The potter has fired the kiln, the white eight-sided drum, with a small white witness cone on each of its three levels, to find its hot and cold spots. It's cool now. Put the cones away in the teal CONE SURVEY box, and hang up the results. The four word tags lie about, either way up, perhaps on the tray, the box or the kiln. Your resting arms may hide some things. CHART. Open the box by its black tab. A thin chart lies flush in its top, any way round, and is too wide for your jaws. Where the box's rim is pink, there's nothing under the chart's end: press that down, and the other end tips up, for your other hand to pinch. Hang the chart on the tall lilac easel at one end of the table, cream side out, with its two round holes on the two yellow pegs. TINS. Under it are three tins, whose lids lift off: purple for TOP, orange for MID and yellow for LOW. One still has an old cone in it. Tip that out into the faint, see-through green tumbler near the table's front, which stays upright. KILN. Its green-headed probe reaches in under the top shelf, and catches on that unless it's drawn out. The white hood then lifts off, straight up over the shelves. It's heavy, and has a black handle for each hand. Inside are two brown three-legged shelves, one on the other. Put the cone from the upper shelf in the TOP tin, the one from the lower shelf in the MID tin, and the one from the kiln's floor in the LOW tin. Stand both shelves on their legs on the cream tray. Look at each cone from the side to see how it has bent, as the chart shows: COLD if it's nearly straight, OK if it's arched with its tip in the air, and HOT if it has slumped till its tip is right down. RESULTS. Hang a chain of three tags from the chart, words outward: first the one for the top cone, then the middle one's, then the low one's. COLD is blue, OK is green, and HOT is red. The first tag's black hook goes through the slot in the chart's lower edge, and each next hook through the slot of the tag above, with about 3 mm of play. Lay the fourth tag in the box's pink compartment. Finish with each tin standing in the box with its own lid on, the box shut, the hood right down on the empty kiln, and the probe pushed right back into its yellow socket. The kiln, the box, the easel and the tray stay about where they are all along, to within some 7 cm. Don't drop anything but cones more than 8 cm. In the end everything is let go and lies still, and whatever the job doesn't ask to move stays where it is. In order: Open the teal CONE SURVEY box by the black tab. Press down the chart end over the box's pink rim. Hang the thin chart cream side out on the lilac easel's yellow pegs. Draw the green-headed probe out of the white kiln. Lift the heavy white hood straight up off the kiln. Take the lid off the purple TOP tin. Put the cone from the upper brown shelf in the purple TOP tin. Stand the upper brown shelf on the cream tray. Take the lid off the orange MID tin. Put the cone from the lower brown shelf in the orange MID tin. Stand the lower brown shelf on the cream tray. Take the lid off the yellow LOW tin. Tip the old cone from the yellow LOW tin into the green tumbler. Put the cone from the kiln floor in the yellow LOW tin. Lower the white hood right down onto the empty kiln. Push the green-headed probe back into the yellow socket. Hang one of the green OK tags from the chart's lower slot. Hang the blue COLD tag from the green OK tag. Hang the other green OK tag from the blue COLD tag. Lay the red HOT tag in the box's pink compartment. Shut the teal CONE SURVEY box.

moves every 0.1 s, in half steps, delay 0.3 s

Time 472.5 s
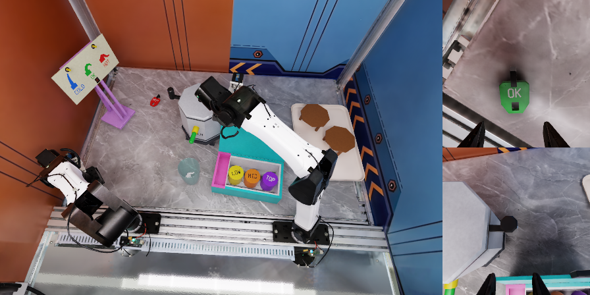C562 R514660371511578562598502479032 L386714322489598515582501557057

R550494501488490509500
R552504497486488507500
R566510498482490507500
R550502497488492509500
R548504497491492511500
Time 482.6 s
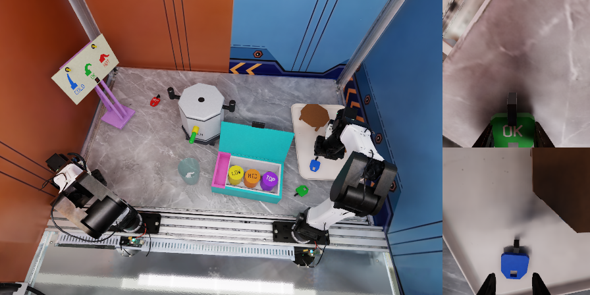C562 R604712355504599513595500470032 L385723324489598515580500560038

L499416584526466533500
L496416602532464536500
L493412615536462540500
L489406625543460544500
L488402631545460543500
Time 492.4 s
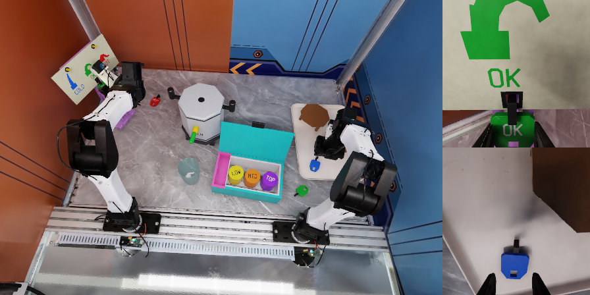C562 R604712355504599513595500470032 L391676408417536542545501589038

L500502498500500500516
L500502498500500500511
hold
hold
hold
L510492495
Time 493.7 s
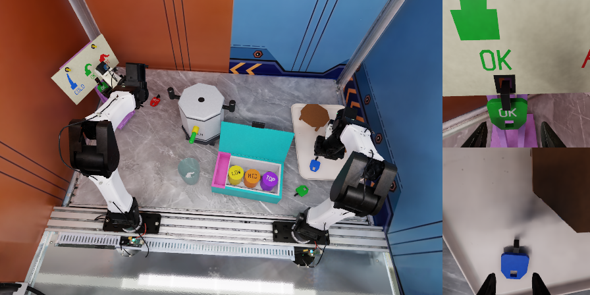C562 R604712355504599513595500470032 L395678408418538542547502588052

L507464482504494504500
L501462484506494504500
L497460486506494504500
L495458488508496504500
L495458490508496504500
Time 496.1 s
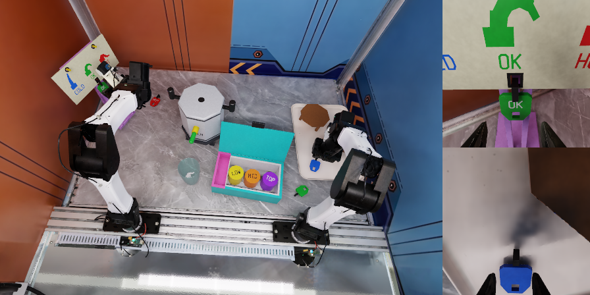C562 R604719356504599514593501464032 L397673405416536541544502590052

R504520506500502498500
R504522504
R504524504
R504520502
R504512504
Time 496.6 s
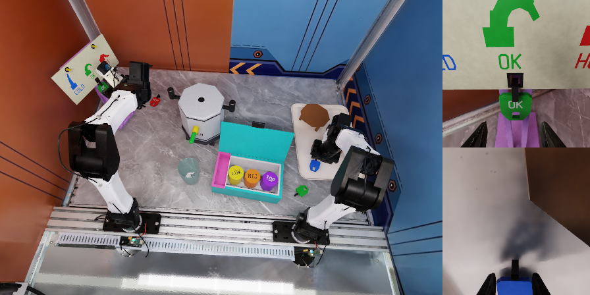C562 R604722356505599514593501463032 L397673405416536541544502590052

R504508506
R504506504
R504506504
R504506502
R502506502
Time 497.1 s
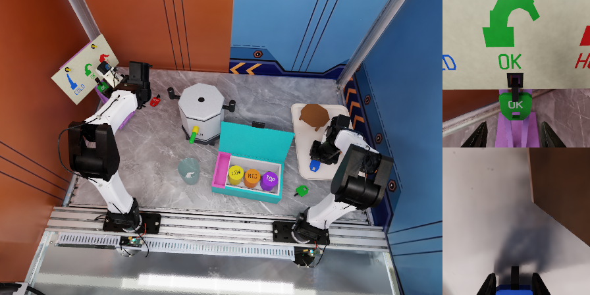C562 R604724356505599514593501463032 L397673405416536541544502590052

R502504500
hold
hold
hold
R500500500498500500495
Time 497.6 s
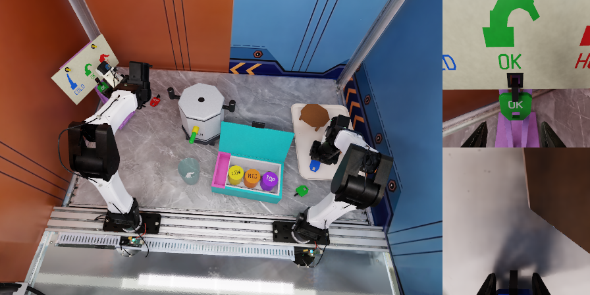C562 R605724356506599514593500462032 L397673405416536541544502590052

R498500500498500500495
R498500500498500500492
R500498502500500500492
R500496502500500500492
R500496502500500500492
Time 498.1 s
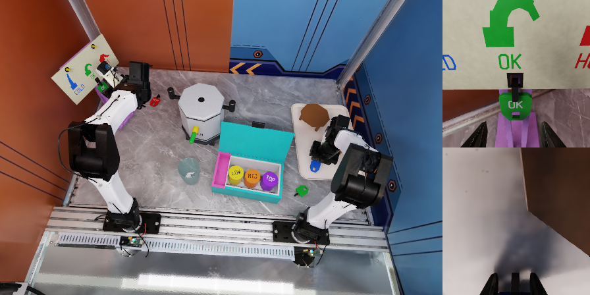C562 R605725356506599514592500462025 L397673405416536541544502590052

R500496502500500500492
R500496502500500500493
R502496502500500500494
R502496504500500500495
R502496504502500500495
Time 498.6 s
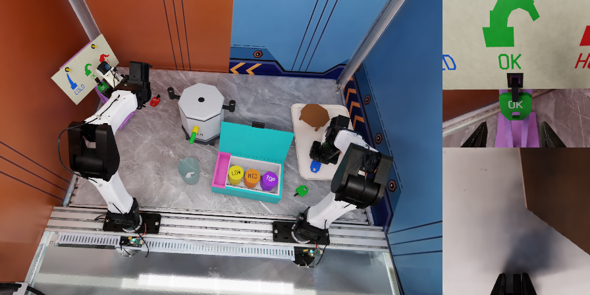C562 R605725356506599513592500462009 L397673405416536541544502590052

R500498504502498500495
R500500502502500500495
R500498502502500500506
hold
hold
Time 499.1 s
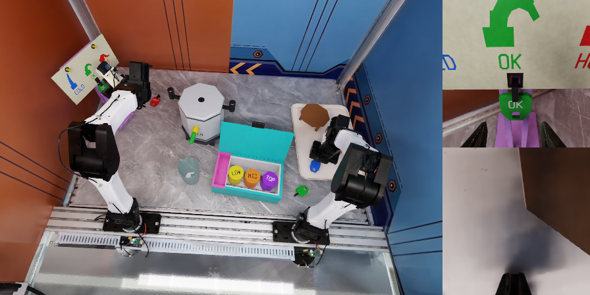C562 R605725356506599513592500462006 L397673405416536541544502590052

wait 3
R496480494498498502500 L521494489499514488505
R493460488494500502500 L543488477499528478505
R482434495499498510500 L562476460500538470500
R470414508505498516500 L569468442500542468500
R472432506505498516500 L549482453497532476500
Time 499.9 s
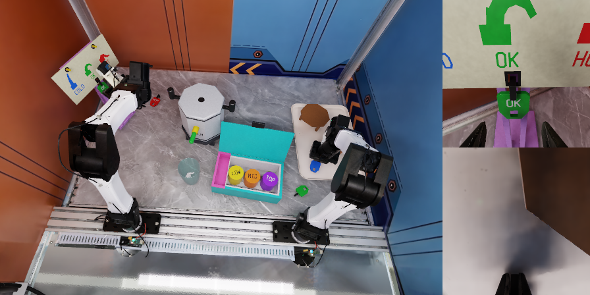C562 R605724356505599512592500462007 L399673405420539545548499587057

R461440510509498523500 L543498455491530481500
R449446517512498529500 L544512457489530481500
R444436527516498533500 L549514451487532481500
R436426540522496533500 L551498447493534480500
R431424544524496535500 L551490447495534480500
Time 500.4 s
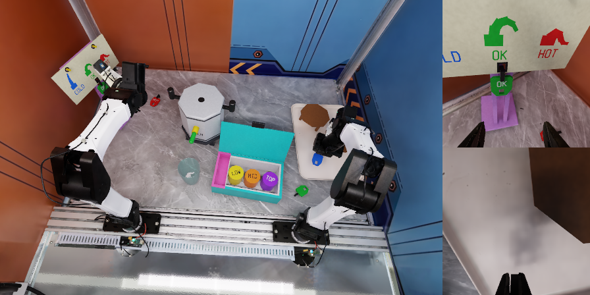C562 R601711360496598518592511462007 L411664397440549563565484574057

R425426545522494535500 L551494447495534480500
R423428545522494537500 L551498447493534482500
R421426545524494537500 L551502447493536482500
R418428543524494537500 L551504447493536482500
R419426545524492535500 L551502447495536482500
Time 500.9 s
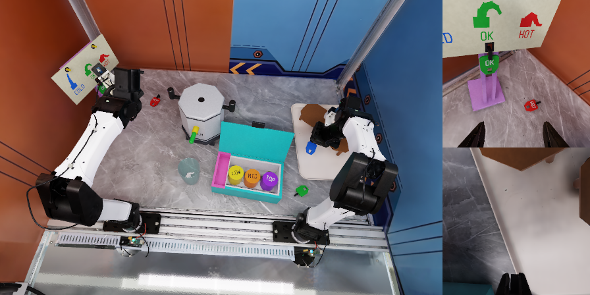C562 R591699369479593531589531467007 L420657389460553575575471560057

R419422549526492535500 L553502449495536482500
R419420553528492532500 L553502449495536482500
R438436540524494527500 L540510462495528488500
R438436540524492527500 L540510462495528488500
R434430542526492527500 L542510459495530486500
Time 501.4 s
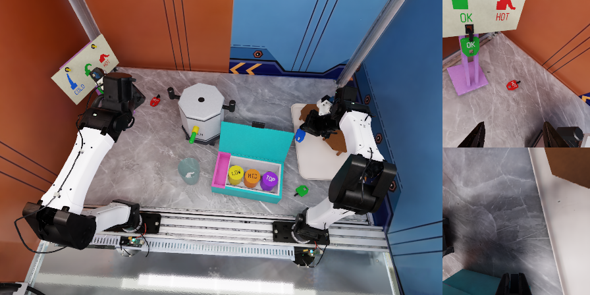C562 R579690376463584539584548474007 L428652381480554582580461545057

R423420549530490528500 L547504453497532484500
R434430542527490524500 L540504460497526488500
R436428540528490526500 L542502459499528488500
R434422540530488526500 L544504459499530486500
R420414543532486530500 L547500453499532484500
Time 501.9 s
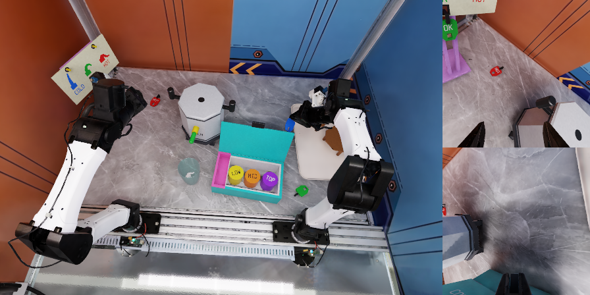C562 R568683382451575545577561482007 L434649373499553584581452532057

R432422536527486524500 L538502462499526488500
R432422530528486526500 L540500460499528488500
R427420526528486528500 L544500457499530486500
R415416523528482530500 L549496451501534484500
R431428516524484525500 L540500462501528488500
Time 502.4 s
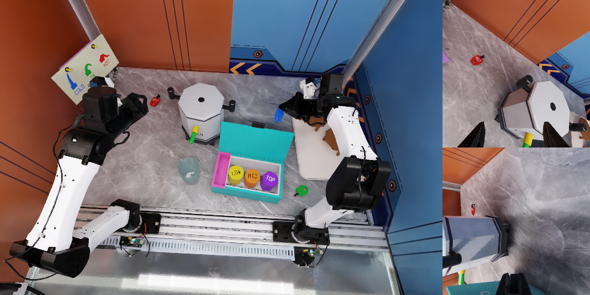C562 R556674388440562550569572494007 L441645365517550585580443518057

R432426508524482527500 L540500460501528486500
R428422504526482529500 L544500457499530484500
R414414499526478531500 L549496449501534482500
R407414485526474533500 L551492447501536480500
R408416475524474533500 L553488443501538480500
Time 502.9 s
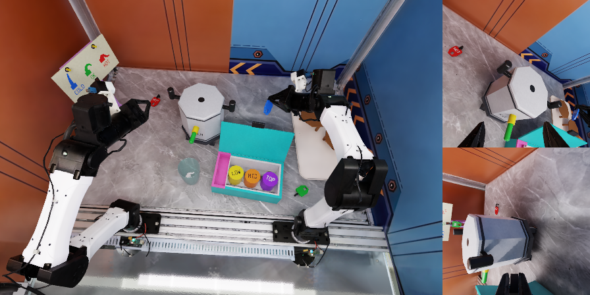C562 R545667391429550550559580503007 L446641358532545583577436505057

R414418467522474533500 L553486443501538480500
R416420461522472533500 L551484441501540480500
R417422455522470533500 L551484441501540480500
R419424449522470533500 L548478439503540478500
R444436461520478525500 L535486456503530484500
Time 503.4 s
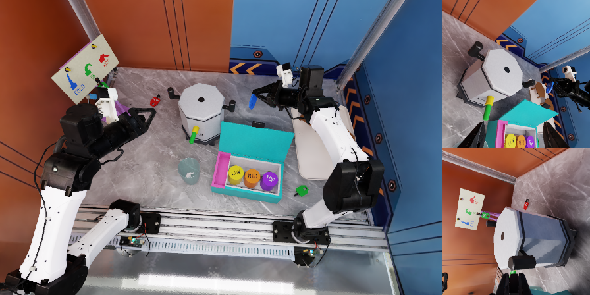C562 R528656388416533544543588517007 L454636348553537576568427488057

R447434455519476523500 L534484458503530484500
R447430449519476523500 L536482458503532484500
R436430436520472525500 L539474452505534482500
R449442443517476519500 L530478462505526484500
R453440443519476519500 L530474464509528483500
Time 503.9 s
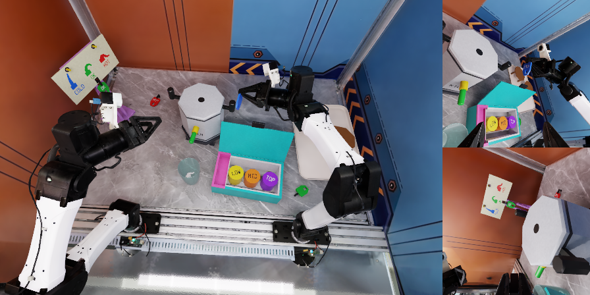C562 R516649382408518534528593526007 L460631339570530565556421475057

R452438441519476521500 L534472466511530481500
R446436431521472523500 L538470464511536481500
R454444439519476519500 L530476472509528485500
R460440438519478519500 L531482478509528485500
R460438434519478521500 L531488482507528486500
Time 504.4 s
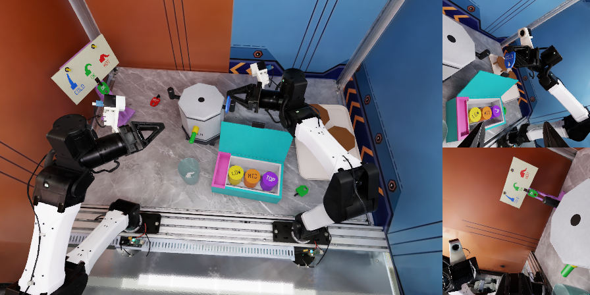C562 R504642371402506519512594533007 L465627332582520554543417466057

R451434425521474523500 L535494484505530486500
R458442432519478521500 L529492486507526488500
R462444434519478521500 L523492491508520492500
R462446432519478521500 L516496495506514494500
R455446425517476521500 L514498499504512496500
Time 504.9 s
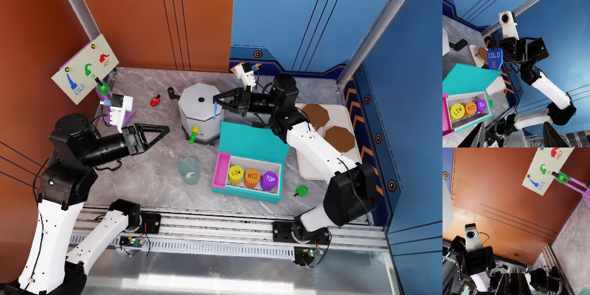C562 R495635362400496506499592539007 L470625329589514543533414460057

R462456436515480519500 L512504501502510496500
R469464448513482517500 L510506503502508498500
R473472458511486515500 L508508504502508498500
R472478464509488514500 L506508504502506500500
R474482467507488512500 L506508504502506500500
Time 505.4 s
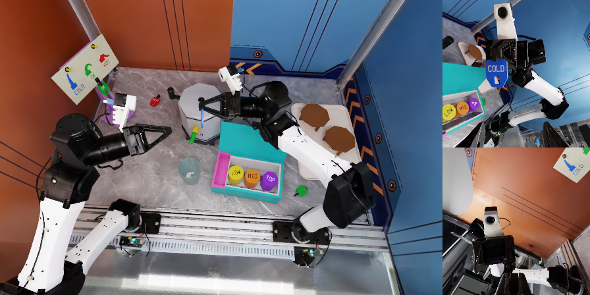C562 R487627350401486492484589543007 L471624328591511540529414457057

R480482475507492510500 L506506504
R485482483507494510500 L504504502
R487482485509496510500
R485480485509496510500
R485480485509496510500
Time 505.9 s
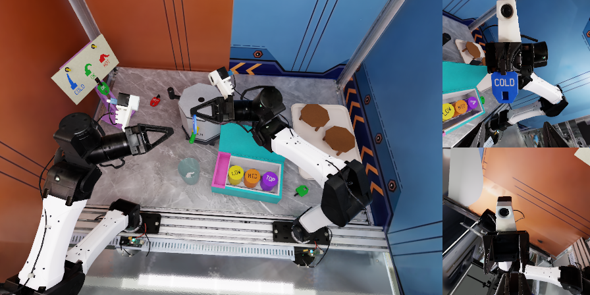C562 R482625344403482484477587543007 L472625329592511537528414457057

R485476485509496510500
R489476489509498510500
R494476494507500510500
R498478498507502510500
R498480500506502508500
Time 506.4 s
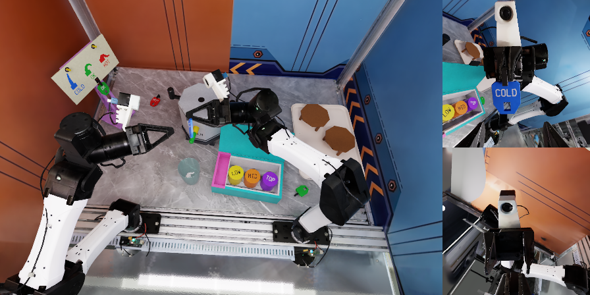C562 R480625341404481480474587542007 L472625329592510537527415456057

R498482500506502508500
R498482500506502508500
R498484500506502506500
R498488502504502506500
R498492502
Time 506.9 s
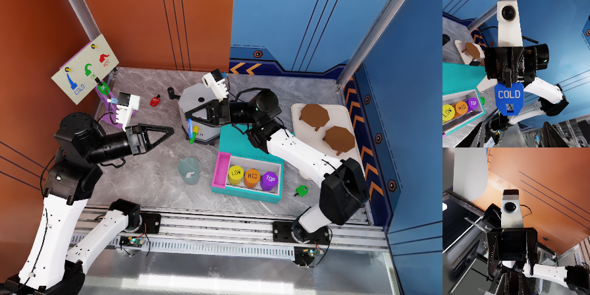C562 R479623340404480479472586544007 L472625329592510537527415456057

hold
hold
hold
hold
hold
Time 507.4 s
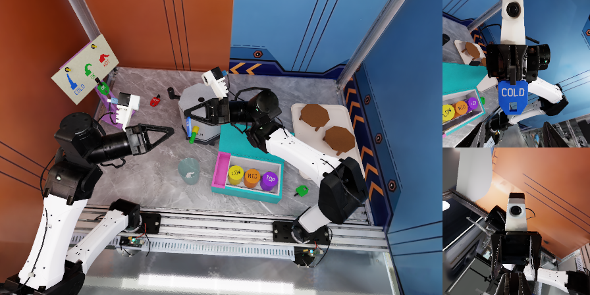C562 R479622341405478480471584545007 L472625329592510537527415455057

hold
L511498517500494498500
L522496529502490498500
L526492539504488498500
L517490543502486498500
L516494539500488498500
L518494527500492496500
